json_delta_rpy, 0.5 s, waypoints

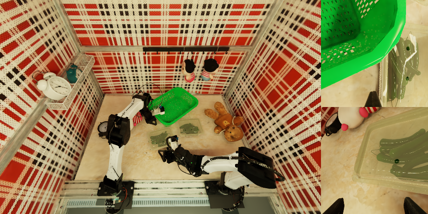R 190 29 83, 55 67 -50, 44 -74 -51, 72. L 378 89 96, -16 -47 -87, -90 -29 33, 0. Camera -118 59 880, 64 -1 -77, -1 -100 1

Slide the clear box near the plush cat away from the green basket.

{"right": {"position": {"x": 15.2, "y": 3.6, "z": -41.7}, "rotation": {"roll": -0.7, "pitch": 0.3, "yaw": -0.3}}, "left": {"position": {"x": -12.0, "y": -6.7, "z": -48.7}, "rotation": {"roll": 1.4, "pitch": -5.8, "yaw": -0.8}}}
